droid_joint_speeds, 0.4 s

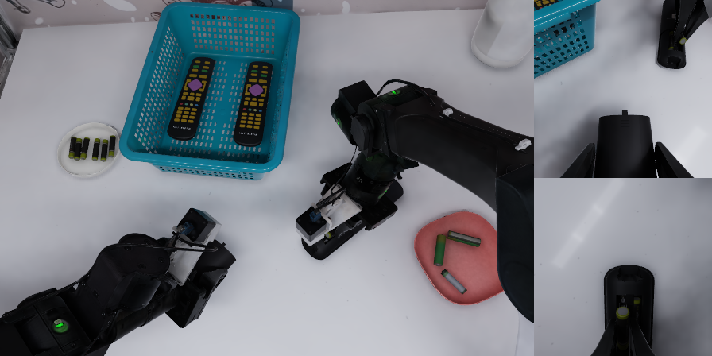R joints 26 118 84 -61 -20 -105, 292 -95 36, -25 28 -93, 77 64 -1, 9. L joints -45 61 20 -2 -5 -5, 216 102 76, 57 -47 -67, -63 -78 0, 50. Camera 10 -15 724, 47 4 -88, 3 -100 -3

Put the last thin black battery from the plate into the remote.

[0.03, -0.03, 0.01, -0.01, 0.05, 0.04, 0.72, 0.00, 0.00, 0.00, 0.00, 0.00, 0.00, 0.46]
